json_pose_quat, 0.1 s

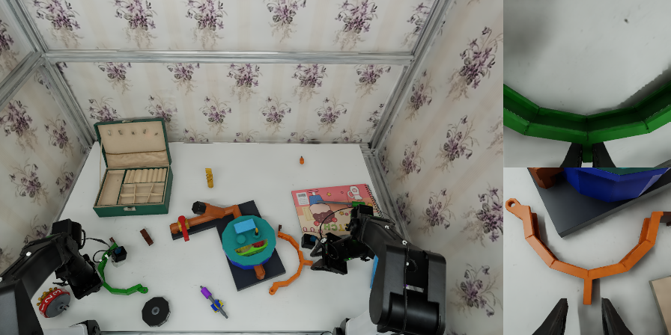R 235 -261 37, 7 56 -82, 99 -12 0, 32. L 169 363 15, 0 0 -100, -76 -65 0, 9. Camera -113 -62 867, 65 -1 -76, 0 -100 2
{"right": {"position": [0.235, -0.261, 0.037], "rotation": [0.196, -0.714, -0.634, -0.224], "gripper": 0.032}, "left": {"position": [0.169, 0.363, 0.015], "rotation": [0.001, 0.908, -0.419, -0.001], "gripper": 0.009}}

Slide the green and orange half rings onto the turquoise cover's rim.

{"right": {"position": [0.239, -0.257, 0.028], "rotation": [0.194, -0.721, -0.624, -0.230], "gripper": 0.033}, "left": {"gripper": 0.000}}
